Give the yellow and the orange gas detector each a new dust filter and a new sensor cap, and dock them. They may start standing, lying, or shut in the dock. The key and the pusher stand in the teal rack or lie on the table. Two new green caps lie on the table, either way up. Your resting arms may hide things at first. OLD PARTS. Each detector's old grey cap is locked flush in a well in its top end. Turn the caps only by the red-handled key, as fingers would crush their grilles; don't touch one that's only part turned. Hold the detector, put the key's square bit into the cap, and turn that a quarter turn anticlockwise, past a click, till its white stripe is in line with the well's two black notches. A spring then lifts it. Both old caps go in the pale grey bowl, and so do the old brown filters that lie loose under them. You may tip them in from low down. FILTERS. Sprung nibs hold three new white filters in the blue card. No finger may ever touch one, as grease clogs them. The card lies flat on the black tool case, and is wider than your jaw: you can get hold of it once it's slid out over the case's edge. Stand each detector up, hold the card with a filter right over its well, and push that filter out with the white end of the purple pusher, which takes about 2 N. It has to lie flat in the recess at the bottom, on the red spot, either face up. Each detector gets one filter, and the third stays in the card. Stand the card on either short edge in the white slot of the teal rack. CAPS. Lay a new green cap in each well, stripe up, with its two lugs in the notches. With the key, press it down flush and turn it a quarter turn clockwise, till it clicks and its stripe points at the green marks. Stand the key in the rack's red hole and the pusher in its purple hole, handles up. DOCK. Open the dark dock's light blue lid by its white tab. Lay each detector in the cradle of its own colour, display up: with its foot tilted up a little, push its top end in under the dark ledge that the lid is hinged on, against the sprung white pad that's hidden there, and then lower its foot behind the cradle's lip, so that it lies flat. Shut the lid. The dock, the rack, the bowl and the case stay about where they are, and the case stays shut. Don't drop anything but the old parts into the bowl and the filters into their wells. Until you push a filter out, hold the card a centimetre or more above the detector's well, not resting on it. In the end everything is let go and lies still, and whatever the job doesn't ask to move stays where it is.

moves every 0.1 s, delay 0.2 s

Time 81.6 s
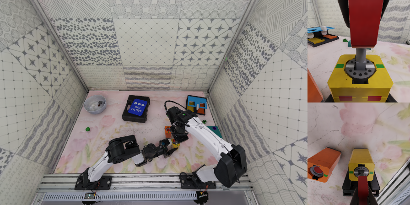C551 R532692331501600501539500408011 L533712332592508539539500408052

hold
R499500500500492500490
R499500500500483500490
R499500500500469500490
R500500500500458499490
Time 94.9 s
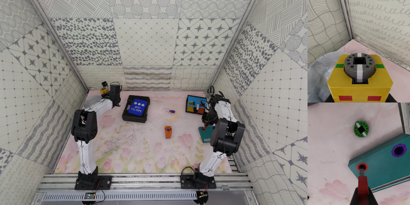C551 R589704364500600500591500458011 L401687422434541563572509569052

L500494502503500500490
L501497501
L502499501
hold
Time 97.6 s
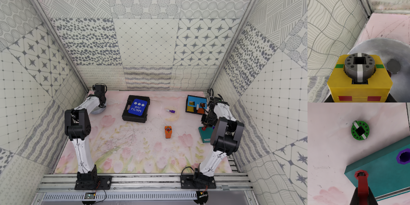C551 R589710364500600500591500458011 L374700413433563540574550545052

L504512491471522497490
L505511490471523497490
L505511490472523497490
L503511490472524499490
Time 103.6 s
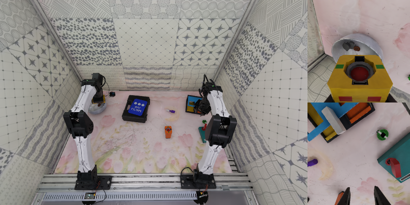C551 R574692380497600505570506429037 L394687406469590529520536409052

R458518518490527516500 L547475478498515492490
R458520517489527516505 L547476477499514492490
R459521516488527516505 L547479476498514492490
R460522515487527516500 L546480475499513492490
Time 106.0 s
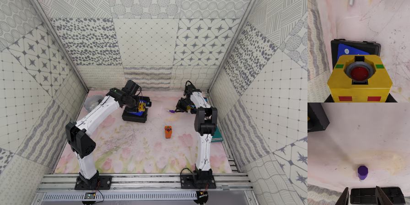C551 R542713404458590513468499405041 L472672378524588541493544410052

R500502499 L548481489508497479490
R499502498 L549480489508497477490
R499502499 L548480489508496476490
L548479489508495475490
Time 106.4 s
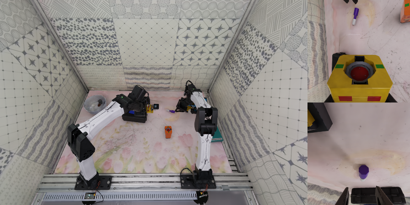C551 R542713404458590514468500405041 L486673374534583545501548412052

L549478488508495474490
L548476488508494473490
L548474488507494472490
L546473487507493470490
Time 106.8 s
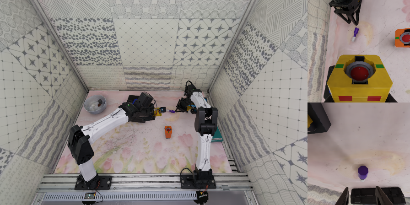C551 R542713404458590514468499405041 L499675369545575548511549413052

L545472487506493469490
L543473484505492467490
L543471483505492466490
L541472481504492464490
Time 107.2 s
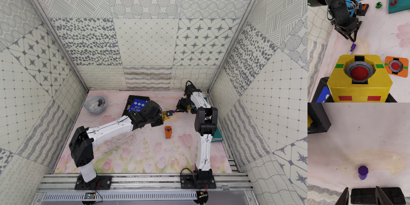C551 R542713404458590514468499405041 L512677363556565552525546415052

L540471480503493463490
L537474478501493462490
L535477477500493462490
L532485475499494462490
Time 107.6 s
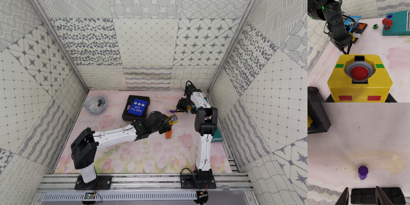C551 R542713404458590514468499405041 L524679355566550555540538417052

L529493473497495463490
L524500472496495465490
L519500473496496466490
L514498476497496469490
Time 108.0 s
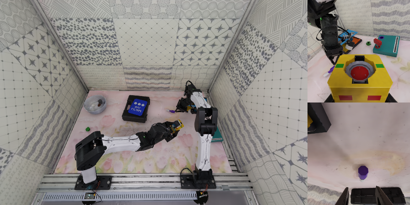C551 R542713404458590514468499405041 L532681346575533557552522418052

L509495480498497473490
L506492485499497476490
L503487491501498481490
L501489492501498485490
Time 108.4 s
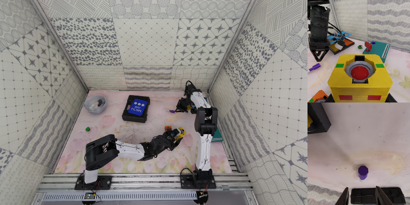C551 R542713404458590514468499405041 L537689338579522557557507418052

L500492493502499488490
L500497491502499490490
L500501490501500492490
L500502490501500493490
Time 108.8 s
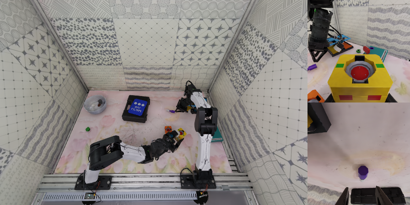C551 R542713404458590514468499405041 L538689337580514559559501419052

L500499491501500493490
L500498492502500492490
L499499492501500493490
L498498493501500494490
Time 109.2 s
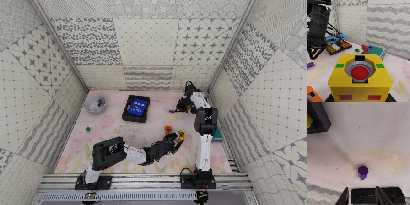C551 R542713404458590514468500405041 L538692335580513559559500420052

L498496494501500494490
L499493495502500494490
L499493495502500495490
L499494495502501495490
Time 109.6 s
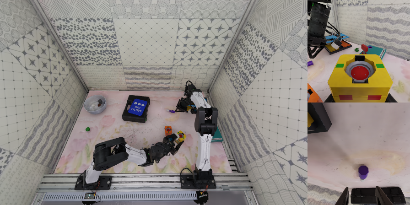C551 R542713404458590514468500405041 L538693334580512559560498420052

L499495494502501496490
L499495495501501496490
L500496497501501497490
L500496499
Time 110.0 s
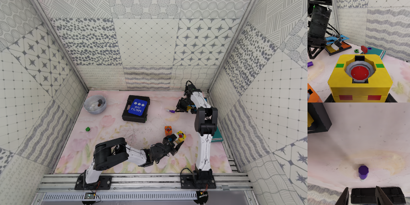C551 R542713404458590514468500405041 L538692334580510559559498420052

L500497500
hold
hold
hold
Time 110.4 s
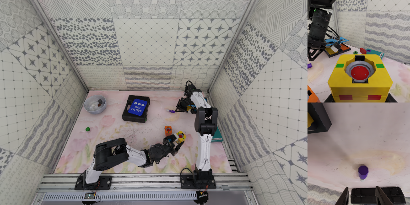C551 R542713404458590514468500405041 L538691333581507559559497419052

hold
R497503500 L500515496
R495506500500499500500 L500528491501500502490
R490511500500498500500 L500540487501501503490
R486517501500497500500 L500543486501501503490
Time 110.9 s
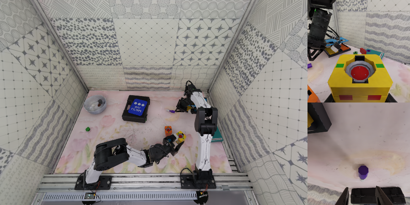C551 R542713404458590514468499405041 L538693333581506559559497419052

R483524501 L500536490
R483531500 L500529496503499499490
R488533499 L500514499503499498490
R491531500 L500501501503499497490
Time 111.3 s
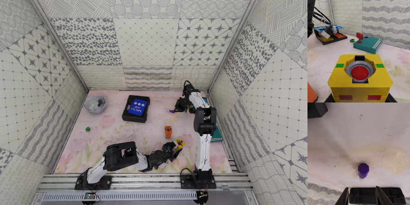C551 R538714405457589514470501405041 L538709328582512557557499418052

R495522501 L501500502502499498490
R497516501 L501505501
R498513499 L501505501
R498513498 L502504501
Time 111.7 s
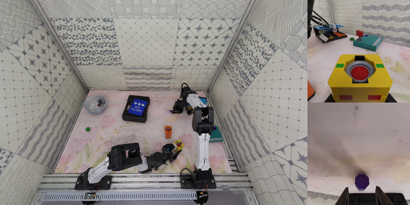C551 R536720405457589513471500404041 L538712328582509557557499418052

R498513497 L502504502
R498513496 L502504502
R499512496498500499467 L502504502501499502523
R500509497498500499467 L502504502501499502523
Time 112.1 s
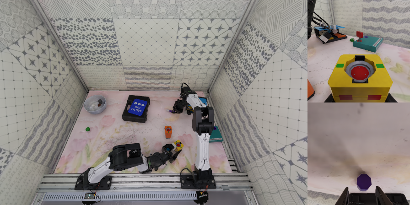C551 R536720405457589514470501405041 L537712328582507557557498418052

R500504499499500499482 L502504501501499502517
R500502499499500499490 L501505501
R500502500499500500490 L500505500
R500502500500500500490 L500505499
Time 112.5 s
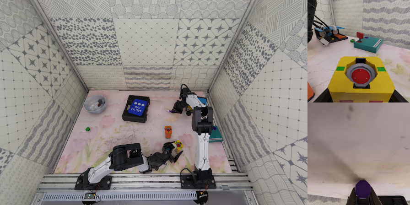C551 R535722405457589513470499404019 L538712328581507558558499418073

L500504499
L500504499
L495500495499500502500
R499502499 L489495492499500503500
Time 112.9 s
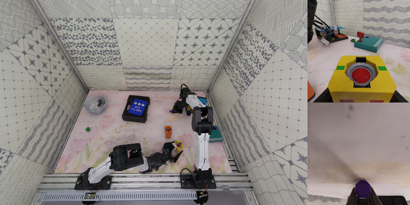C551 R535722405457589513470499404019 L538712328581507558558500419073

R497498499 L480487486498500503500
R494494499 L472476482498500502500
R494482499 L470464484499500500500
R494471499 L468463486499499499500
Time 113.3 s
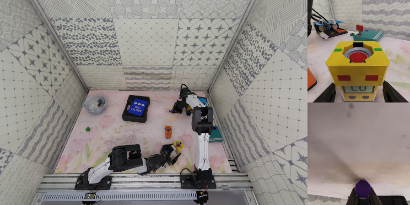C551 R535722405457589513470500405019 L534715325581513557558502418073

R505460496502497496490 L472469502499499503500
R517452494505494492490 L476476515500500507500
R520454492505493491490 L484481519501501507500
R529451488508490488490 L483484524502502510496
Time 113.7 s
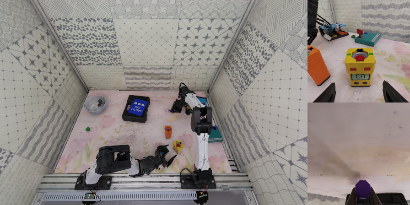C551 R534719404459591511471499404019 L526706321581515557557503418073

R536447487512487485490 L483487523502504513500
R532451491512489488490 L487491515501504511500
R534455488512488486490 L486487517502505511500
R534461486512486484490 L486487519502506512500
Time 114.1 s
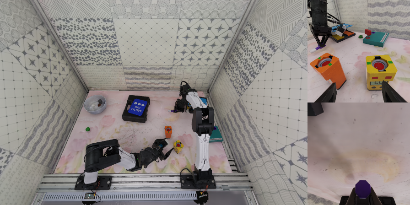C551 R540714401469594509481503402019 L521700330578521559559510420071

R538464481512484482490 L484483525502506514494
R541459482514483480490 L483475531503505513494
R543456486516482479490 L484476529504506513494
R543456489517482478490 L484482527503507515500
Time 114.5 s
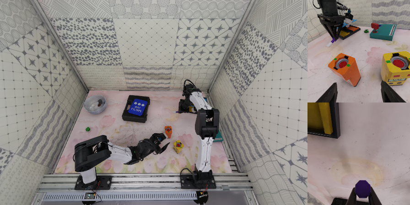C551 R548709395481598511494510401019 L516698338575530559556519419067

R543458489517481478490 L482488527503508517494
R543459489517482478490 L482488528503507517500
R544459489517482478490 L481487528503507516494
R543458491517482477490 L481486527503508515500
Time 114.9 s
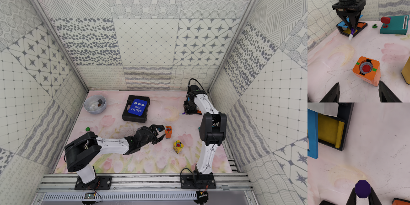C551 R559703388496598518514518403019 L511694350571539558550529419060

R543458492518481477490 L481486527503508515494
R542458492518481476490 L480486528504507515500
R543458492518481476490 L481488528504507515494
R542457493518481476490 L481492528503507515500
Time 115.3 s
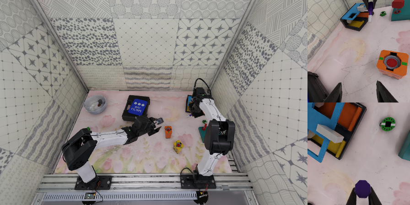C551 R570698383510596527534522409019 L505692362565549558542539418053

R542456494518481476490 L480497529502507516493
R541456493518481475490 L480502529501507517495
R541455493518481475490 L480503529501507518494
R540455493518481475490 L480502529501507517500
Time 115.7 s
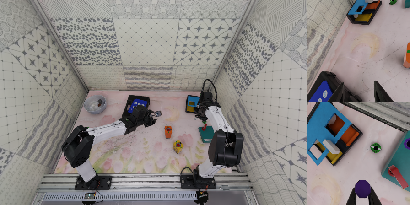C551 R581693377522589539553523418019 L499687374559555559533549420045

R540454494518481474490 L480501529501506517494
R538454495519481474490 L479501529501506516500
R536457495519480474490 L479503529501506517495
R534460496519479475490 L478504529501506517500
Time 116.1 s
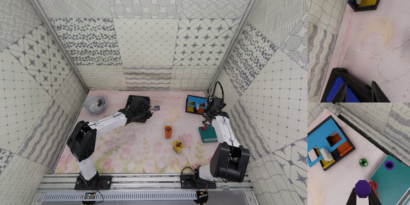C551 R593689371532580551569517430019 L493687385551563559521557420038

R530470498519479476490 L477506530502505517500
R527478500518479476490 L476507531502504517500
R519487504517481479490 L476509531502504517500
R514490508517484482490 L476510532502503517500
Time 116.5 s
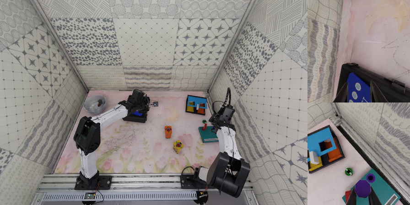C551 R605688365537570561580509441019 L487688396543569559508562422035

R510490511517486484490 L475511532502503517500
R510492512517488485490 L475512532502503517500
R510493513515491487490 L476512530502503516500
R508492513514493489490 L478511525501502514500
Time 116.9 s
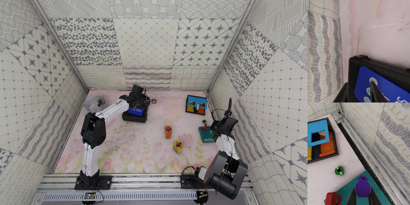C551 R608697362536564568587503451019 L481691408533573560496565424035

R507486514514495490490 L481510520501502512500
R507478513513496491490 L486506511500501508500
R507475512512497492490 L487504510500501506500
R506476509511497493490 L488503509500501505500
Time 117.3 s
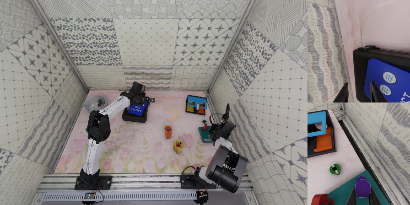C551 R609705363535561572589501455019 L476694416525575561485565426035

R505479508510497494490 L489502511500500504500
R504481507509497495490 L489504510500500504500
R504480507509498495490 L490504509499500503500
R504481506508498495490 L490504508499500503500
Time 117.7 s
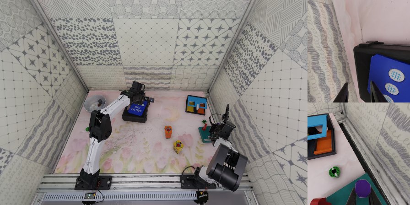C551 R609705364535558573590501456019 L475696419522576562480565427035

R504482506508498495490 L490503508500499503500
R504482506508498495490 L490502507
R503482505508498495490 L492501505
R503482505507498496490 L494500503
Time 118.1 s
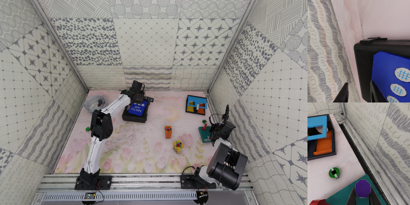C551 R610705364536557574590501456019 L473697422519576562477565428035

R503482504507498496490 L494500502
R503482504506498496490 L494499501
R503482505506498496490 L495500501
R502483504506498496490 L495499501
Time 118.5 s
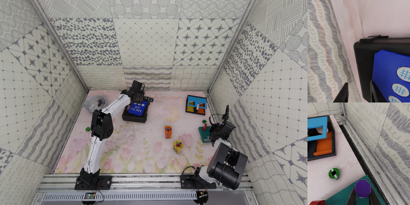C551 R610705365536556575590501456019 L473697422519576562476565428035

R501485504505499497490 L497499501
R501489502503499498490
R500496501
hold
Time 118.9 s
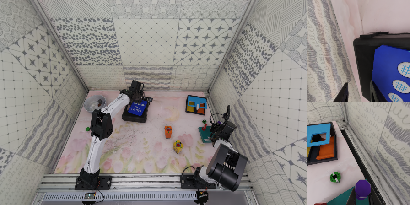C551 R610701366536551578591500458019 L471697423518576562476565427035

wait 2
R500505499 L502503502
R500509498 L503506505
R500512498 L505512510
R499515497 L506517513
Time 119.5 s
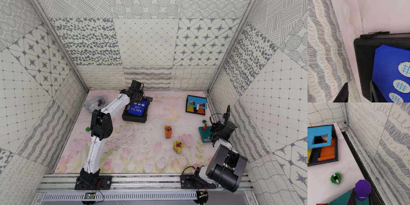C551 R610700366536550579591500458019 L471697423518576562477565427035

R499513498 L505520512
R500509499 L504520510
R500506500 L501516505
R500506500 L500511503
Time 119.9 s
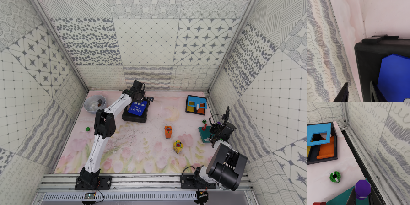C551 R610702365536550579591500458019 L473702427518576562477565427035

R500508499 L500506501
R500509499 L500506501
R499510499 L500507500
R499508499 L500507500
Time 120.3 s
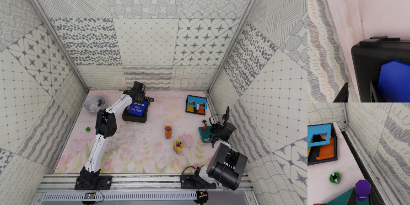C551 R610702365536550579591500458019 L473704428517576562477565427035

R500507499 L500507500
R500508500 L500507500
R500510500 L498506495
R500511500 L497506491
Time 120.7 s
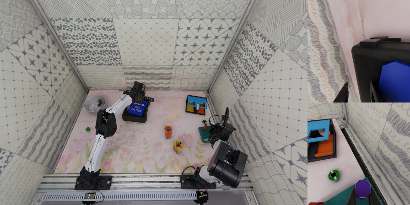C551 R610705365536551578591500458019 L473704428518576563477565428035

R500512499 L495506486497501500500
R500508499 L495506486496501501500
R500505499 L494507483494501502500
R500502499 L493507481494501502500
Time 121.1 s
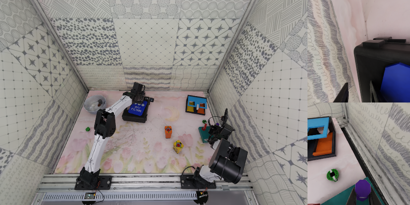C551 R610708365536550579591500459019 L473704429519573566479569430034

R500502499 L493507478493501503500
R500502499 L492507477493501503500
R500502499 L494507480493501503500
R500502499 L495507482493501503500
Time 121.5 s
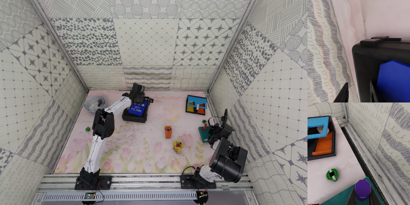C551 R610708365536550579591500459019 L473704427520572566479569431034

R500502499 L496507484493501503500
R500502499 L496507484493501503500
L496507484493501503500
R500502499 L496506485493501503500
R500502499 L496506486493501503500
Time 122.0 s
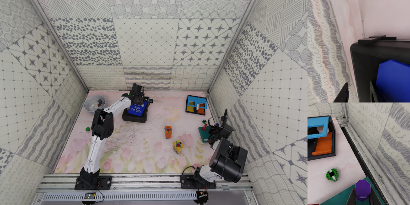C551 R610708365536550579591500459019 L472704426519572566479569431034

L497506488494501502500
L498506491495501502500
L499506493497501501500
L500505496
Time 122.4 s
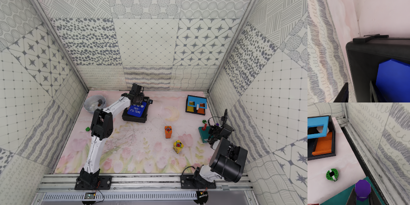C551 R610708365536550579591500459019 L471704424519575564478566429034

L500505497
L500505499
L500504499
L500504500
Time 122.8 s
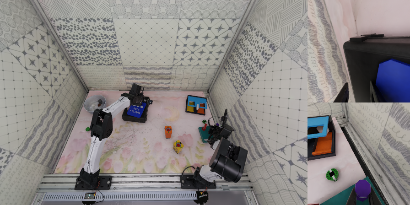C551 R610708365536550579591500459019 L471704423518576563477565428034

L501504499
L501504499
L500504499
L500504500
L500504499
L501504499
L501504500
L500504500
R500501499500500500523 L499504496
R500501499500500500523 L498504493
R500500500500500500517 L496503486
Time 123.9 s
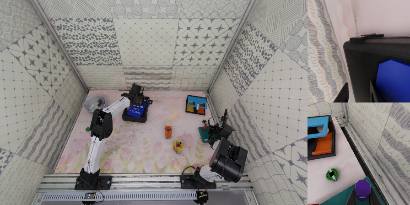C551 R610709365536550579591500459021 L471704423519575563477566428034

R501496502 L493503481
R499491497 L491503477497500501500
R496487491 L491503477497499501500
R493478485498500501500 L490503478
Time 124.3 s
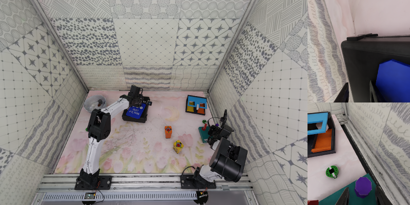C551 R610710364535552578591500459041 L470704420520574564477567429033

R493472482493500502500 L490503478
R496473488486500506500 L493502485
R500478497480500509500 L496502491
R501489499477500511500 L499487499
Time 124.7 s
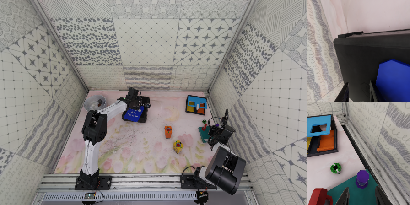C551 R608704361535554577591500458041 L467704413521575563477566429033

R498500495475500512500 L500473502
R494509491476500511500 L501463504
R493509492475500511500 L503464509503498500500
R495503495475499511500 L505465514507498498500
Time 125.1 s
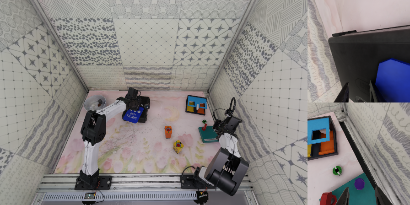C551 R610696363531568566591500458041 L466704410519579558475561425033

R498499498474499512500 L503460509510498497500
R498498498474499512500 L501451504512498496500
R495502495472499512500 L498443497515499495500
R492504492471499513500 L494438487517499494500
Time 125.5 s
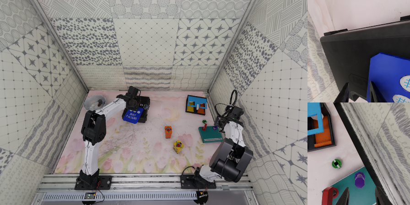C551 R611696365523584549590501457041 L465704407516584552473554421033

R492506491471499513500 L494438484522499493500
R493507490471499513500 L496438488527499490500
R492510489471500513500 L498441492530498489500
R492511489471500513500 L499442496532498489500
